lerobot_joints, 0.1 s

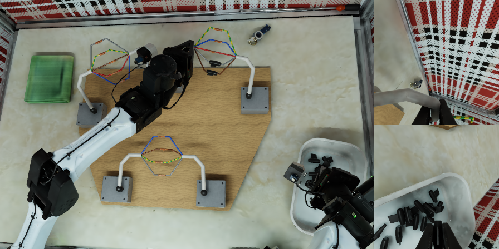R joints -51 69 36 -35 -28 -109, 221 -451 89, 58 2 -81, 73 -46 51, 10. L joints -43 145 123 1 -18 -99, 555 -134 154, 86 -37 -35, 33 -11 94, 10. Camera 123 -238 942, 26 14 -95, 0 -99 -14
{"right_j1.pos": -50.7, "right_j2.pos": 69.1, "right_j3.pos": 36.5, "right_j4.pos": -34.8, "right_j5.pos": -28.4, "right_j6.pos": -108.9, "right_grip.pos": 12, "left_j1.pos": -42.5, "left_j2.pos": 145.5, "left_j3.pos": 122.8, "left_j4.pos": 1.2, "left_j5.pos": -17.9, "left_j6.pos": -98.6, "left_grip.pos": 11}

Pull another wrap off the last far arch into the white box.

{"right_j1.pos": -54.8, "right_j2.pos": 71.4, "right_j3.pos": 33.0, "right_j4.pos": -31.8, "right_j5.pos": -22.2, "right_j6.pos": -110.8, "right_grip.pos": 0, "left_j1.pos": -42.6, "left_j2.pos": 145.3, "left_j3.pos": 122.8, "left_j4.pos": 1.4, "left_j5.pos": -18.3, "left_j6.pos": -98.6, "left_grip.pos": 0}
